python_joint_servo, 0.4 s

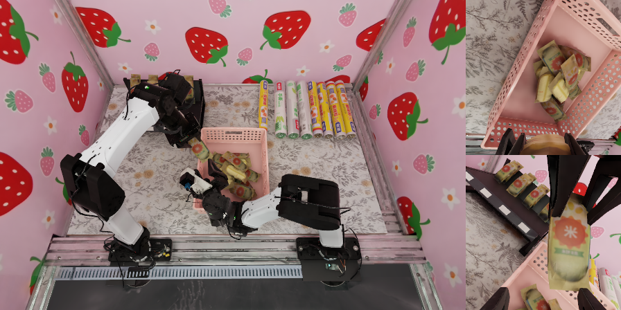R joints 80 112 49 56 61 -31, 226 97 157, 95 31 -6, 29 -76 58, 60. L joints -25 96 96 -77 14 -54, 292 125 210, 9 -32 -94, 45 -83 32, 32. Camera -167 -3 889, 51 1 -86, -1 -100 -1
right.servo_j([1.400, 1.950, 0.855, 0.985, 1.058, -0.533])
right.gripper.move(0.060)
left.servo_j([-0.433, 1.671, 1.676, -1.344, 0.252, -0.950])
left.gripper.move(0.032)

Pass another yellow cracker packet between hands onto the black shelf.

right.servo_j([1.314, 1.737, 0.947, 0.167, 0.962, -0.166])
right.gripper.move(0.055)
left.servo_j([-0.381, 1.865, 1.910, -1.347, 0.109, -0.732])
left.gripper.move(0.030)
